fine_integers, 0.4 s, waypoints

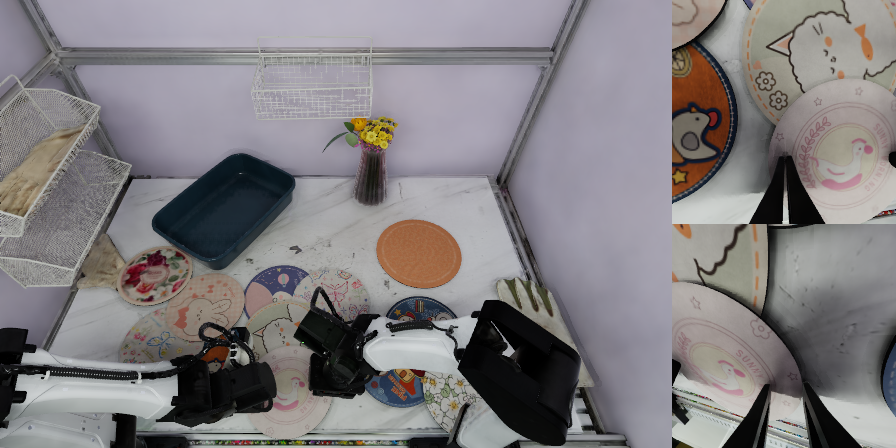R 122 -50 17, -2 26 -97, 0 -97 -26, 30. L 123 99 19, 40 -13 -91, -2 -99 13, 0. Camera -129 -74 824, 64 1 -76, 0 -100 0
12155,-5004,1741,-28786,-41,227,3024,12255,9941,1853,29417,52,6180,0

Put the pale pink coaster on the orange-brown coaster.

12428,-3065,3331,-26921,-307,113,2998,11796,10611,1271,29752,-3,5838,0
